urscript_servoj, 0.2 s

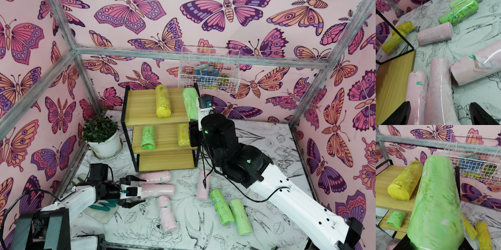R joints 53 86 96 -29 31 9, 338 -10 416, 90 34 -29, 35 -94 1, 41. L joints 8 74 26 -23 61 96, 229 188 93, 30 -85 -44, -90 -9 -42, 70. Camera -102 2 882, 67 3 -75, 7 -100 3
servoj([0.9210, 1.4994, 1.6758, -0.5121, 0.5364, 0.1568]) # right
rq_move(139) # right
servoj([0.1387, 1.2848, 0.4571, -0.3940, 1.0663, 1.6694]) # left
rq_move(56) # left

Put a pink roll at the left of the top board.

servoj([0.9816, 1.6498, 1.9106, -0.6430, 0.6341, 0.2280]) # right
rq_move(187) # right
servoj([0.1347, 1.2841, 0.4580, -0.3954, 1.0628, 1.6628]) # left
rq_move(55) # left
